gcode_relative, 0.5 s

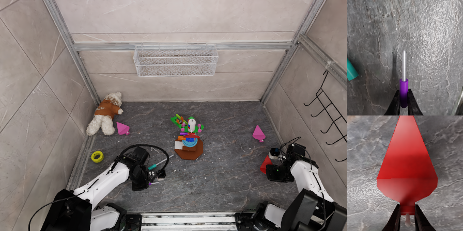R 182 -406 66, 18 -4 -98, -13 -99 2, 20. L 163 198 48, 3 -21 -98, -99 -12 0, 10. Camera -122 67 897, 64 -1 -77, -1 -100 0

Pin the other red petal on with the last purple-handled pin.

T1 G91 G1 X49.4 Y40.1 Z33.1 A-3.0 B-3.9 C12.4 S4.1
T2 G91 G1 X-4.9 Y-23.2 Z3.5 A-0.8 B-0.8 C13.6 S0.0
